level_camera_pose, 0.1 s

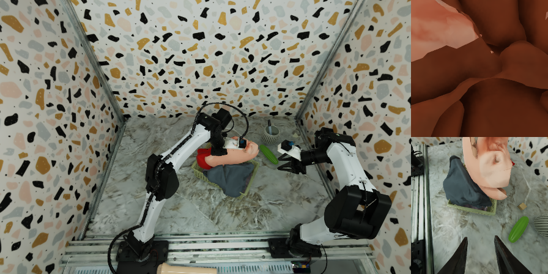R 321 673 412, -68 71 20, 29 1 96, 44. L 92 707 489, 37 92 10, -12 15 -98, 12. Camera 875, 0 77 64, 100 0 0
R580668353432571520529501596044 L523677372537592510488515402012

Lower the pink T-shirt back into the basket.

R580668353432571520529501596045 L524675372539592510489516402000
